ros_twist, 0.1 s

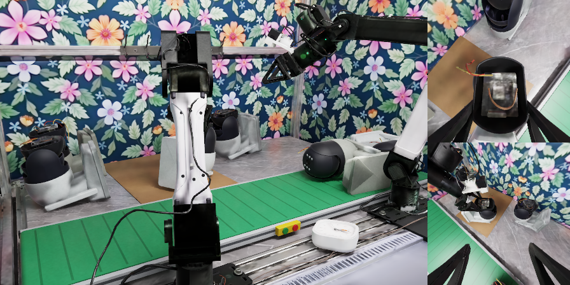R 350 -148 317, 67 47 -58, 57 -82 0, 95. L 461 51 175, 33 -43 -84, -80 -60 -1, 73. Camera -436 544 411, 81 -51 -27, -53 -85 1

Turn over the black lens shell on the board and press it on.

right_twist: {linear: {x: 0.000, y: 0.000, z: 0.000}, angular: {x: 0.00, y: 0.00, z: 0.00}}
right_gripper: {position: 0.096}
left_twist: {linear: {x: -0.002, y: -0.001, z: 0.015}, angular: {x: -0.01, y: -0.02, z: 0.00}}
left_gripper: {position: 0.067}
